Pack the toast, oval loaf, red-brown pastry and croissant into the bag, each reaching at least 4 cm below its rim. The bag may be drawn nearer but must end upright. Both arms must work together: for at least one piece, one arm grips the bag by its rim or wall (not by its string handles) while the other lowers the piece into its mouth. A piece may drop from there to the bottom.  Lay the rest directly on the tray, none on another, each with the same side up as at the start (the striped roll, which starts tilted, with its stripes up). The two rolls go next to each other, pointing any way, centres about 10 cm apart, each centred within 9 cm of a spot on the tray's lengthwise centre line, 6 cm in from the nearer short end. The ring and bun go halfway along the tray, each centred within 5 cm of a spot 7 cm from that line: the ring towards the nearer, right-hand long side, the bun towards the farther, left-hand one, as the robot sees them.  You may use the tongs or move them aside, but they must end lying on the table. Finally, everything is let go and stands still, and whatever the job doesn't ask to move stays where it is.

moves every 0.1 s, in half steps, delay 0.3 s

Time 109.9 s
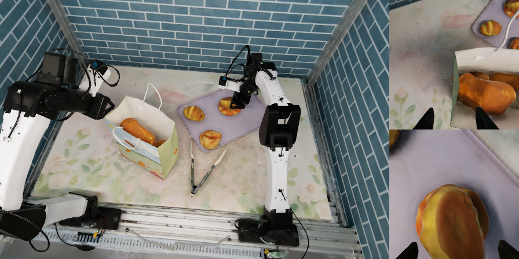C558 R545708416467592521532490594079 L436645362528579555589500455044

R489530498
R489528498
R489528496494500501500
R489528496494500501495
R491522498496500501495
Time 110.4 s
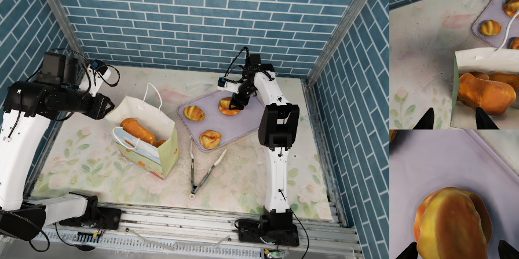C558 R545709417467592521531489594079 L436645362528579555589500455044

R493516498496500501490
R498506499498502500490
R500500498498502500490
R502498500500500500490
R500498500500500500490
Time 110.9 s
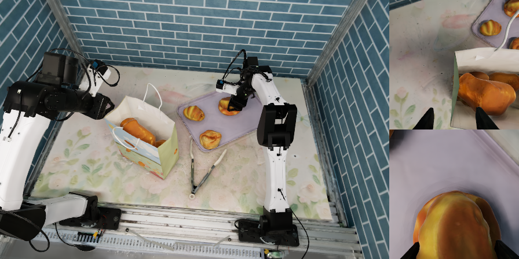C558 R543713416467592519531492595067 L436645362528579555589500455044

R500498500500500500490
R502498500500500500490
R500498500500500500490
R500498500500500500495
R500498500500500500495
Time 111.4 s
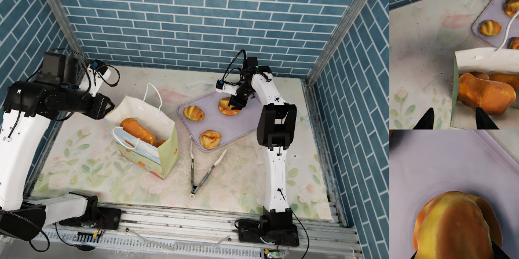C558 R543713416467592519532492595056 L436645362528579555589500455044

R500498500500500500495
R502498500500500500505
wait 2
R500478498
R500456498
R500436484502504500500
R500430467502508500500
R489438453504524499500
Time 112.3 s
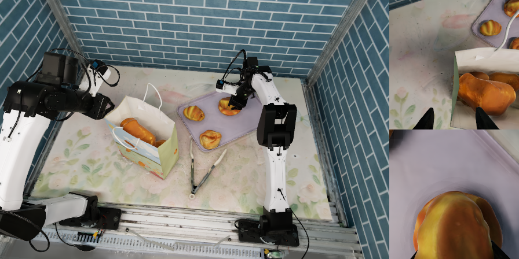C558 R543711416467593518532493595056 L436645362528579555589500455044

R478424460512538499500
R468416479522550499500
R467420498528556497500
R472440505528562497500
R479458505526566496500
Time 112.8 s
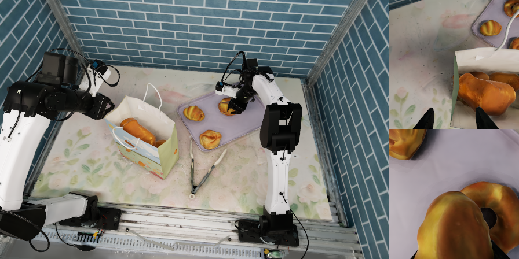C558 R540706405469594517543498590056 L436645362528579555589500455044

R482472504526568496500
R483476506528568497500
R483482506530568497500
R481484509533568498500
R482492512533568498500
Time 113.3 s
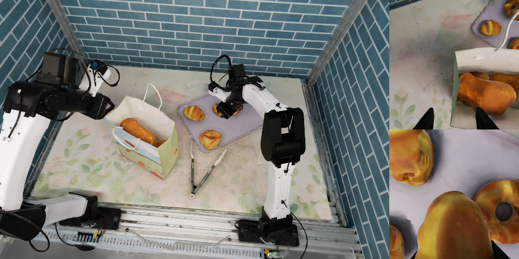C558 R532706398481594530570492571056 L436645362528579555589500455044

R485494514533566500500
R495482522531552501500
R505482528529540501500
R508482533527530502500
R509488531525524500500
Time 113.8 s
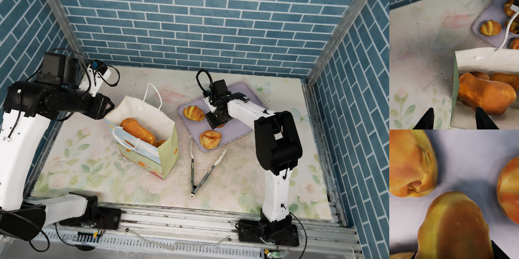C558 R525714392495592538588486545056 L436645362528579555589500455044

R506486525522516499500
R504490524520510499500
R506492523518508498500
R508496523516506498500
R506498523516506496500
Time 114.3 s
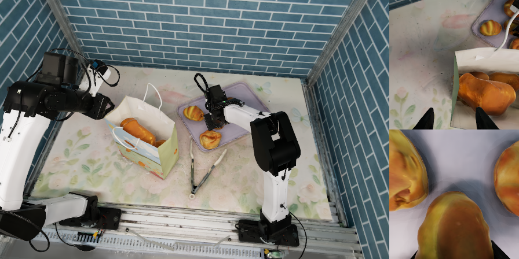C558 R525716394499590543593485534056 L436645362528579555589500455044

R507504521514506497500
R507508521512506497500
R509506519512506497500
R509500519511506495500
R508496517511506495500
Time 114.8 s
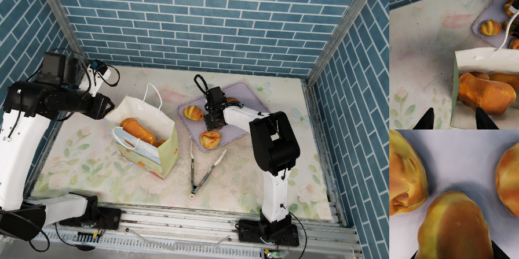C558 R525717394498589545593485533056 L436645362528579555589500455044

R508496517511506495500
R508494517511504495500
R508494517511504495500
R507496513509504496500
R506496509505502497500
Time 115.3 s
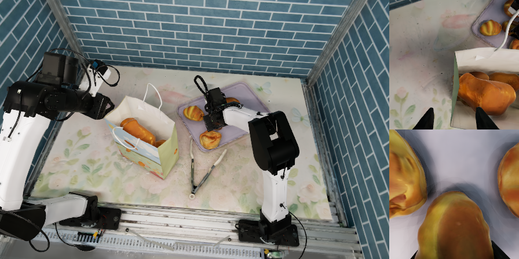C558 R525718395498589546593485532056 L436645362528579555589500455044

R503498505
hold
hold
hold
hold
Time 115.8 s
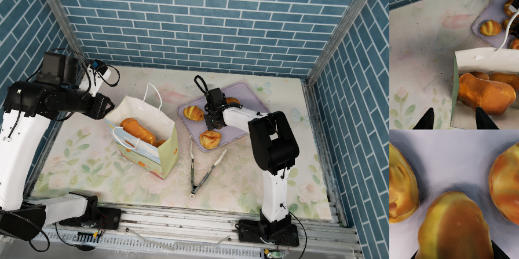C558 R526717397501587549594482530056 L436645362528579555589500455044

R500500500500500500520
R500500500500500500520
R500498500500500500513
hold
hold
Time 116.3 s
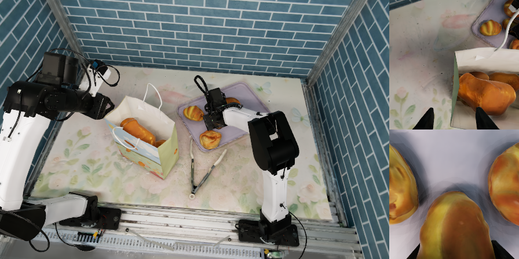C558 R526717397501587549594482530075 L436645362528579555589500455044

hold
R496478493
R495456487
R497426480500502502500
R499394480
R524384505504514507495
R545392526503524512495
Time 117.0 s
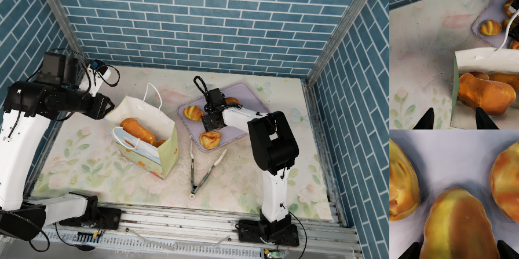C558 R526717395502588547593481531075 L436645362528579555589500455044

R559418533501528512491
R576450535495534514490
R578470535492534516490
R564482534492530516493
R557508532491528514500
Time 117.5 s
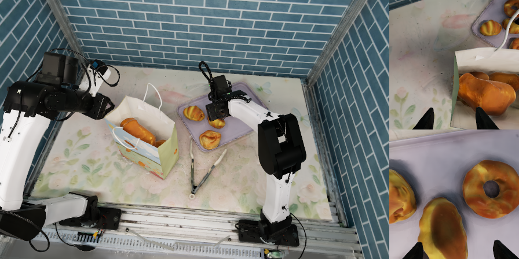C558 R533702400504587549597485520064 L436645362528579555589500455044

R547524524489524515500
R540526521491522514500
R534518521495520514500
R520502516498514511500
R516498515498510511500
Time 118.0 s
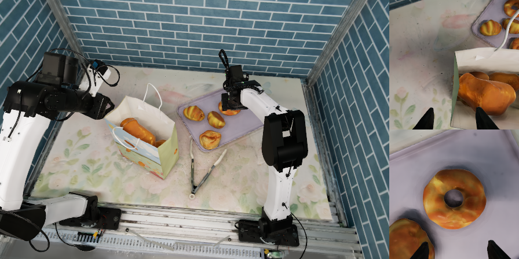C558 R545703407507589545600491502058 L436645362528579555589500455044

R514498515500508508500
R516502515498510509500
R517506512498510507500
R515504513498510509500
R515502513498508509500
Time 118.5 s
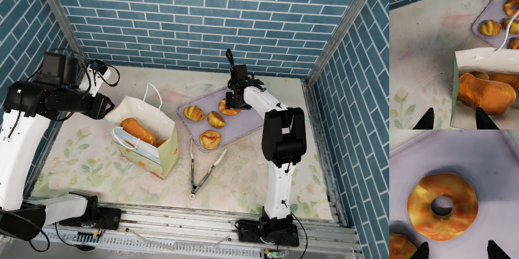C558 R549705410507590544600495495058 L436645362528579555589500455044

R515500513500508508500
R513498511499506506500
R508496506499506506500
R504494507499504506500
R503492505
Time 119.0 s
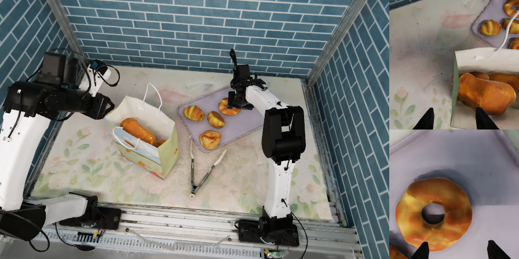C558 R551708411507590543600496491058 L436645362528579555589500455044

R503492505
R505494503
R504494501
R504494501
R502496500
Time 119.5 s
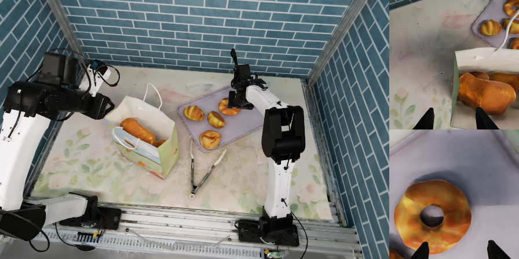C558 R551707412507590543599497490058 L436645362528579555589500455044

hold
hold
hold
hold
hold
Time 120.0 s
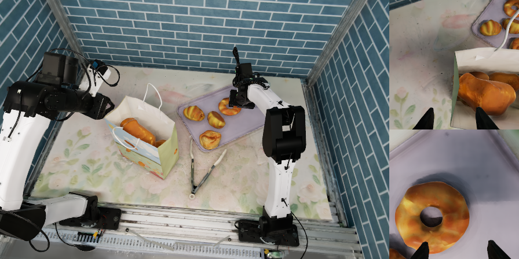C558 R552707412506590542599499489058 L436645362528579555589500455044

R500520508500496498500
R500536516
R500536516
R501534520
R502524524504494499500
R503518528506494499500
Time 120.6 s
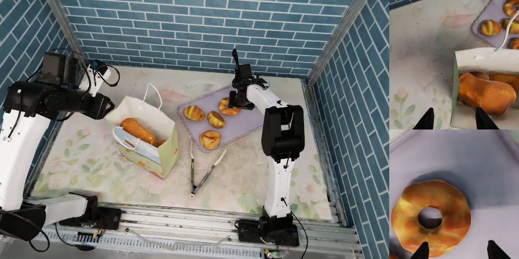C558 R552712412506592540599498489058 L436645362528579555589500455044

R504512524506496499500
R503510520506496499500
R502508518506496499500
R502510518506496499500
R502514518506496499500
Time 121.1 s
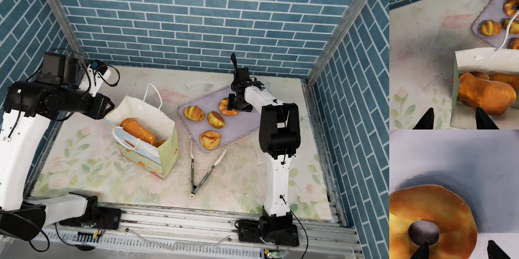C558 R552717415506592539599498490058 L436645362528579555589500455044

R502514518504496499500
R502514518
R503510514
R502506508
R501502506
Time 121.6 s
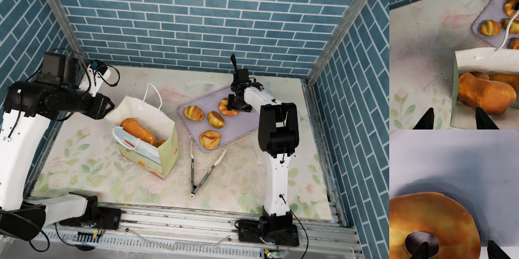C558 R552719417505591541599499490058 L436645362528579555589500455044

R501500506
R501500506504496499495
R501500506504496499495
R503500505504498499490
R502502501501498498490
R501504498500498498490
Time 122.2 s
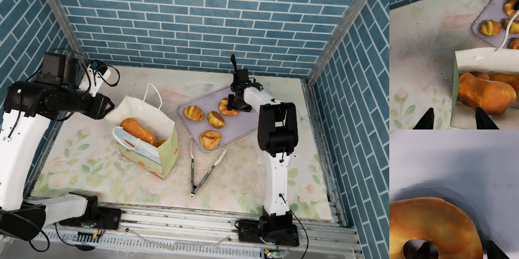C558 R552720418505591541600499491053 L436645362528579555589500455044

R501506496498500499490
R501506496498500500490
R501504496498500500490
R501504496498500500490
R501504496498500500490
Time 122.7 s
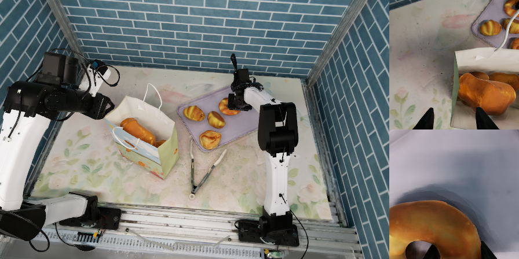C558 R552719418505590543600499492035 L436645362528579555589500455044

R501504496498500500495
R501504496498500500495
R501502496498500500495
R499502496498500500505
R499502496
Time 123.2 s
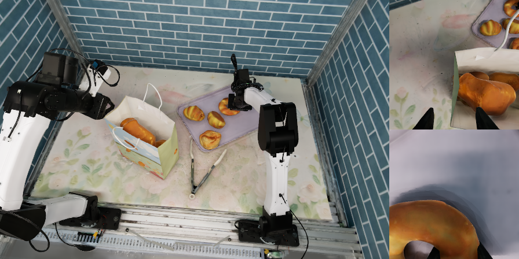C558 R552720418505590543600499492033 L436645362528579555589500455044

R499502496
R501502496
R499502496
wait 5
R499478496
R499454496
R508436473498496499500
R516420455500492498500
R525424434502488500500
R531428431508484500500
R526438453513486501500
R521452468515484503500
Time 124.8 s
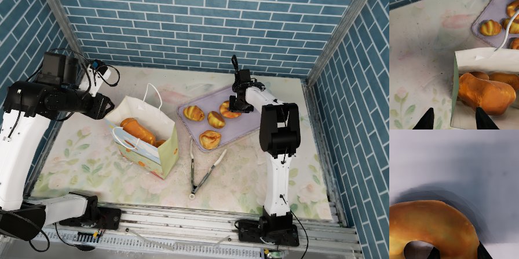C558 R554717409504594535600497494033 L436645362528579555589500455044

R512460483519484502500
R508462492519486502500
R504468509519490502500
R500472527523492503500
R498480527521494503500
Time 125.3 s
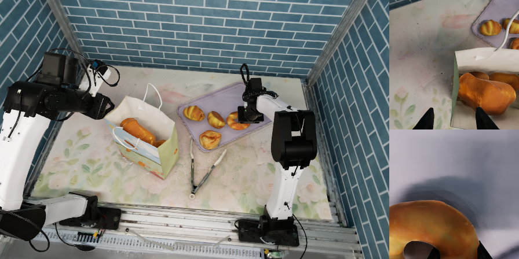C558 R560717394502595530600497501033 L436645362528579555589500455044

R498476527519496502500
R499472531521498501500
R499474531519498502500
R499480529518498500500
R498484527516498500500
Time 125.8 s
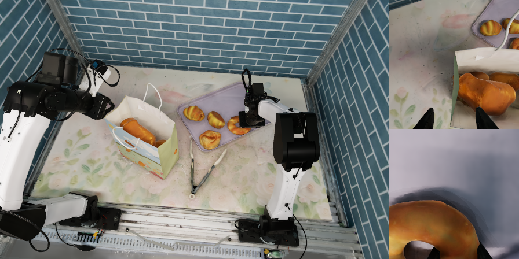C558 R560719394501595532600498504032 L436645362528579555589500455044

R498488527516498500500
R500490525515498501500
R499490523513500501500
R501488520510500500500
R500488518510500500500
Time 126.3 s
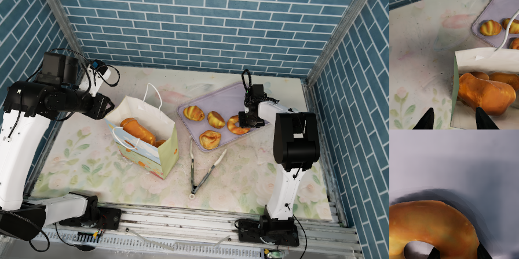C558 R560720395500594535600499505032 L436645362528579555589500455044

R500488518510500500500
R500488518510500500500
R500488518510500500500
R500488516508500500500
R499490515508500500500
R500492510
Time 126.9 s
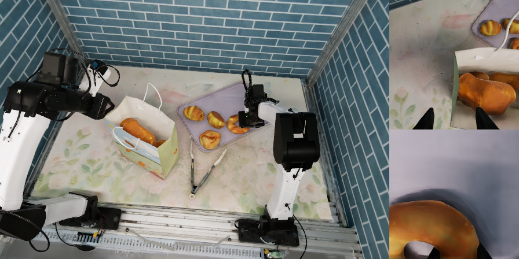C558 R560720395499593537600499505032 L436645362528579555589500455044

R499492506
R501492504
R500494502
R500494502
R500494500
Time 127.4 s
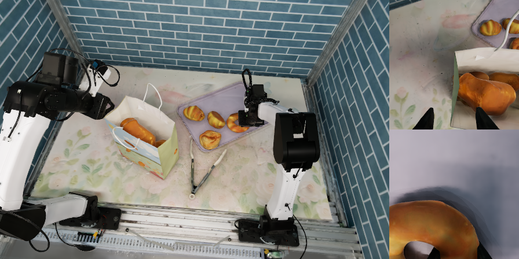C558 R560720397499592539600499505032 L436645362528579555589500455044

R500494500
R500494500
R500494500
R500494500
R500494500
R500496500
R500496500
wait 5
R500500500498500499518
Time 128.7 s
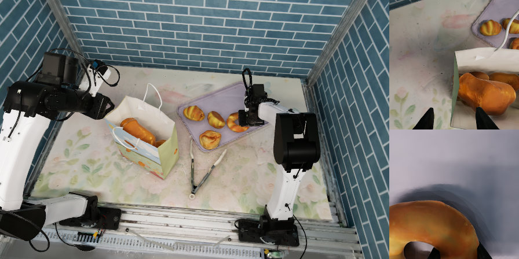C558 R560719397499592540600499505032 L436645362528579555589500455044

R500500500498500499518
R500500500498500500512
hold
hold
hold
R497476497
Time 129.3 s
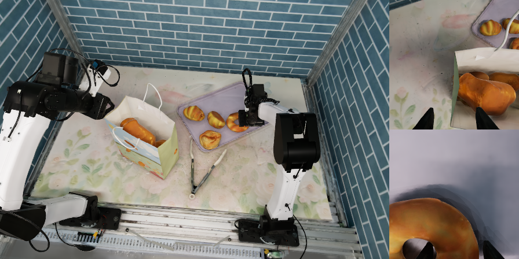C558 R560719397500592540600499504049 L436645362528579555589500455044

R494456493500498500500
R474446475503490505508
R454442462505484511508
R453460460503482512505
R437486445499478515512
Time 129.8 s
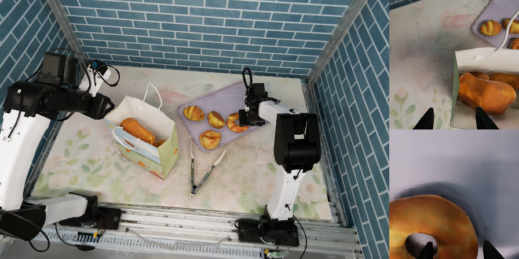C558 R560715396499592539600499505052 L436645362528579555589500455044

R429504437495474515512
R422508432496472517507
R418494439501470520512
R416486442503470522511
R419486445506470523506
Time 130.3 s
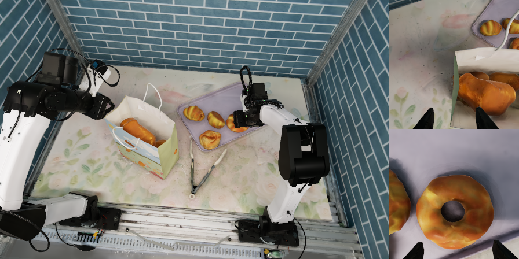C558 R550708387489591540599505516068 L436645362528579555589500455044

R422488449505472521509
R430494455505474519509
R437494462502478518506
R447496467502480516500
R462500478503486514500
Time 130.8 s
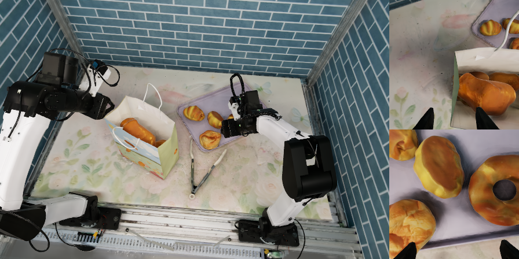C558 R537704376473588539594514532087 L436645362528579555589500455044

R467502481503488512506
R471504482502488510506
R469502483502488510500
R469502483502488510500
R471502482502490510500
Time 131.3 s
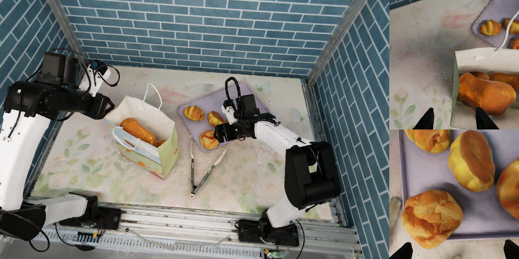C558 R531703372466586538590519539093 L436645362528579555589500455044

R471502482500490510500
R471502482500490508500
R476502487500492508500
R481504490499494506500
R486506491499496506500
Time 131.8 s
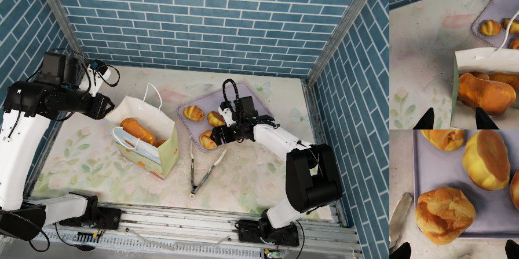C558 R528702370462585537588521543093 L436645362528579555589500455044

R488508493499496506500
R488508493499496506500
R488506493499496506500
R490504494
R491502498
R494500499
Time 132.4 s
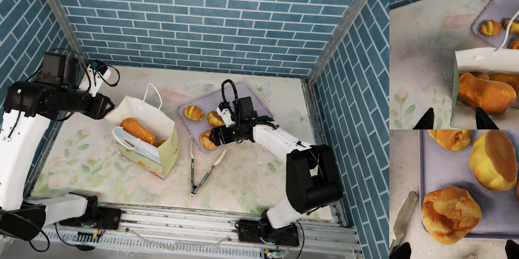C558 R527703369460584536587523544093 L436645362528579555589500455044

hold
hold
hold
hold
R493522506
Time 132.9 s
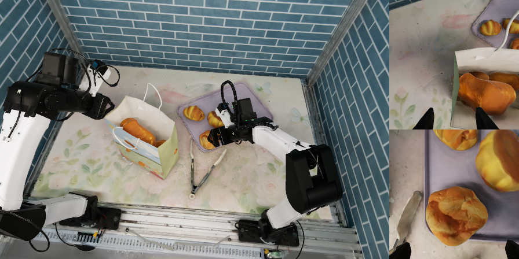C558 R526703368458583536586524546093 L436645362528579555589500455044

R484540512500498500500
R484542512
R485550516
R486546518
R484544520
R489536513
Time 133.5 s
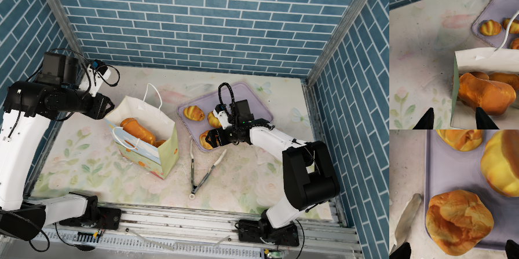C558 R523706369457583536585524547093 L436645362528579555589500455044

R493532512
R496528511
R496534511
R496536509495504497500
R496536509495504497500
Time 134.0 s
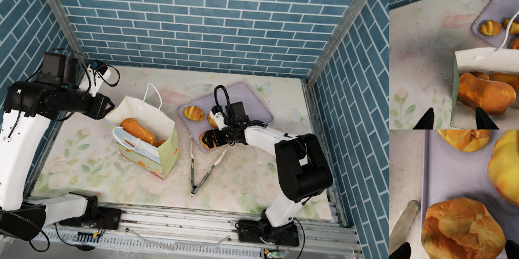C558 R520710372455582536584524548093 L436645362528579555589500455044

R496534511
R498530511
R500524508
R502518508
R504516507
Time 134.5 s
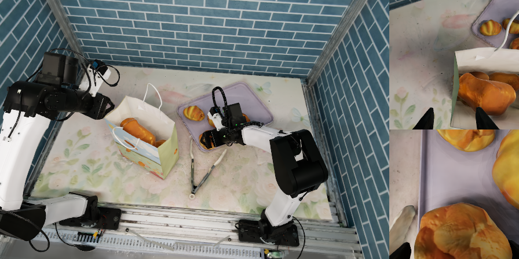C558 R519714372455582535584525547093 L436645362528579555589500455044

R506516507
R505516505497502497494
R505514505497502497494
R503506505500502498488
R502500508502502500488
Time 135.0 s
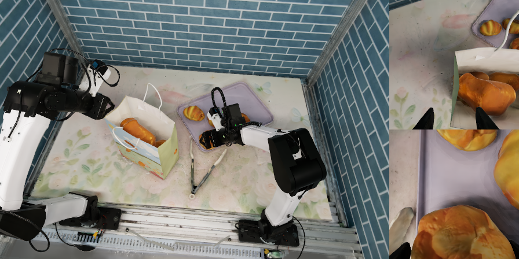C558 R519715373456583535584525547091 L436645362528579555589500455044

R502496508502502500488
R501496506502502500488
R501496504502500500488
R501498504500500500494
R499498502500500502494
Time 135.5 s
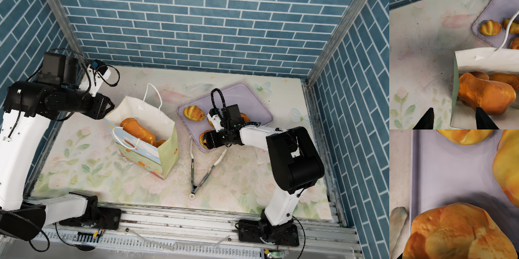C558 R519717373457583535585525546077 L436645362528579555589500455044

R499498502500500500494
R500500498500500500504
hold
hold
R500476498
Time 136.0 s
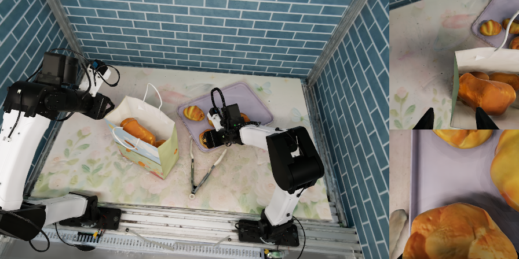C558 R519716373457583535585524546077 L436645362528579555589500455044

R500452498
R510420508500504500500
R520394514500508500500
R538376528500516500500
R555374534498522499500
R560410543493526496500
R554444547491524496500
R542472547488522495500
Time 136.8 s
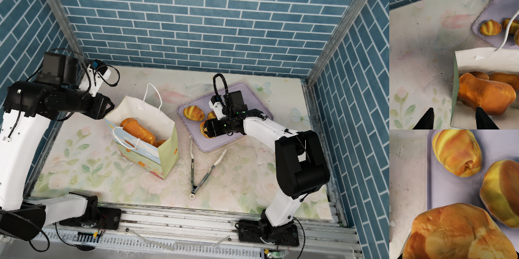C558 R521698381458581540587524542077 L436645362528579555589500455044

R533514554485520495500
R527536561486518495500
R522542567489516496500
R515528546493512498500
R512524549496512499500
